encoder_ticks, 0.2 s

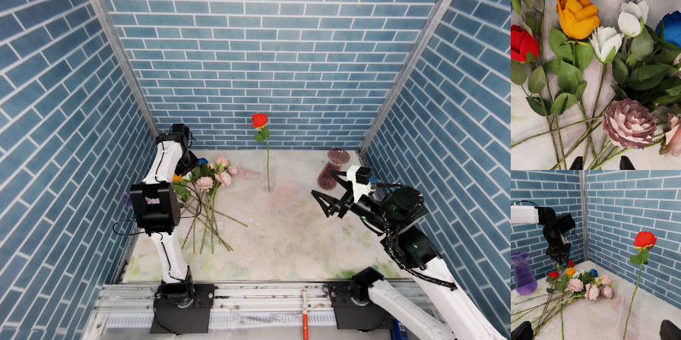R joints 24 36 48 -11 -24 0, 213 -137 400, 67 74 1, 74 -67 1, 92. L joints 4 114 109 -69 -5 -39, 445 351 179, 27 11 -96, 67 -74 11, 26. Camera -145 73 876, 65 -2 -76, -1 -100 1
2327,2459,2592,1924,1778,2045,92,2095,3348,3286,1268,1992,1607,26

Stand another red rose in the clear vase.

2327,2459,2592,1924,1778,2045,92,2134,3442,3374,1128,1956,1579,26
